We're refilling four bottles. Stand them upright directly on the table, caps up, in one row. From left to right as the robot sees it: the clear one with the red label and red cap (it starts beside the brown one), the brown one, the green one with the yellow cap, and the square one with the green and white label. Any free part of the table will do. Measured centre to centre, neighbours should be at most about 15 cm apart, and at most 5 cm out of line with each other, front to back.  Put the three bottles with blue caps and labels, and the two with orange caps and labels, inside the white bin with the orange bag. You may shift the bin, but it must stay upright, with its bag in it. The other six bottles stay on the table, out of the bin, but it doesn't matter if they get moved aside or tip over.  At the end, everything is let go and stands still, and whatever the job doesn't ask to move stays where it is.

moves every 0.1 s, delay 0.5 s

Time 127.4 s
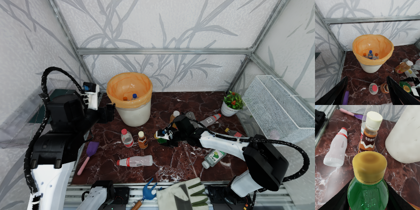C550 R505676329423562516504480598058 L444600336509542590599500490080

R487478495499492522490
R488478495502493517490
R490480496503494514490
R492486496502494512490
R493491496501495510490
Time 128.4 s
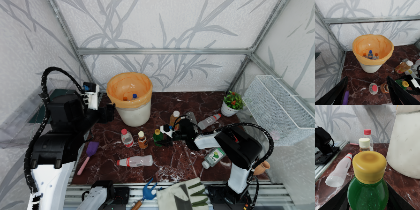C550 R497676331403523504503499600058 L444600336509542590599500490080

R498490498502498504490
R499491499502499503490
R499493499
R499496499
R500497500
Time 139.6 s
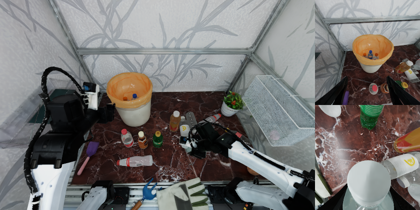C550 R546679316460588524526486596060 L444600336509542590599500490080

R465470518503509532490
R465468520505507533490
R467467522509504533490
R471467523511502533490
R475466523516498532490
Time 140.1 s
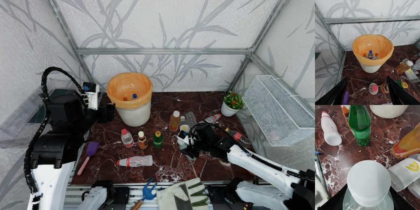C550 R537677318443577529546500589060 L444600336509542590599500490080

R478464524519495531490
R478466522523490528490
R478466519525488524490
R481466514524489520490
R484467508522490516490
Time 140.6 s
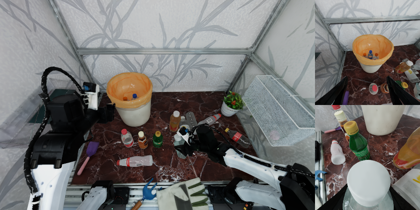C550 R528676323426557536552514584060 L444600336509542590599500490080

R487473505519492512490
R489479503517493509490
R491484503515494508490
R493487502514494507490
R494487502513495507490
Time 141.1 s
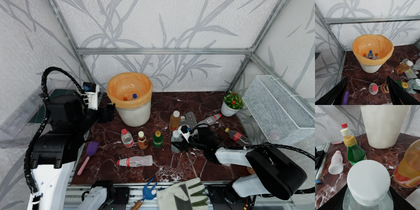C550 R523676330414534537543513589060 L444600336509542590599500490080

R495484501511496506490
R495482501510497505490
R496482501508497504490
R497484500507498504490
R497485501507498504490
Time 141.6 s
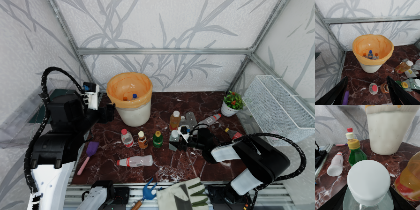C550 R521676331410525535537506593060 L444600336509542590599500490080

R497485501507498504490
R497487501506498503490
R498491501504499502490
R499494501
R499495501
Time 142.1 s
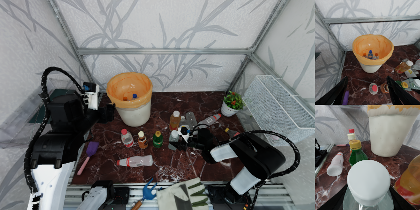C550 R520676331409522534536503593060 L444600336509542590599500490080

R500497501
R500497501
R500497501
R500498501
R500498501
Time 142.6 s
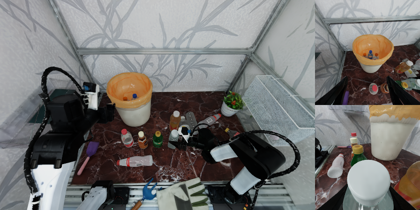C550 R520673331407518534534499594060 L444600336509542590599500490080

R500498501
R500498501
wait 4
R500508500
R500515500
R500517500
R500518500
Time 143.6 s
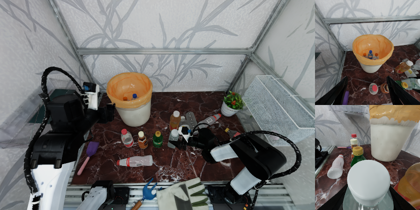C550 R520672331407517534534499594060 L444600336509542590599500490080

R500511499500500500527
R500507499500500500527
R501506498499500500523
R501508498
R501509498
R501509498
R507507495
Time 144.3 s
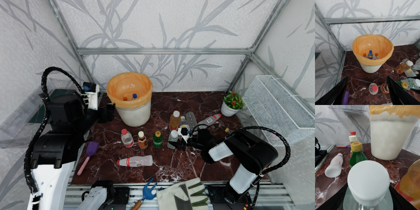C550 R519675332407517534534498594074 L444600336509542590599500490080

R514502493
R526496488
R533488485
R533485483
R526486483500497499500
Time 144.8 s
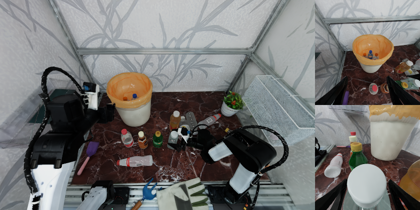C550 R519675332407516534534498594085 L444600336509542590599500490080

R521490482497496498500
R519490483496496498500
R519492482495496498500
R520495482493497498500
R519496481492497498500
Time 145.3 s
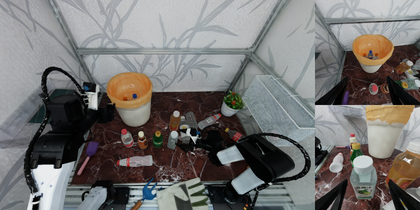C550 R531671330408515537537497593085 L444600336509542590599500490080

R512502483492497498500
R505508486492497498500
R500512490492497499500
R499510492494498499500
R499507494495498499500
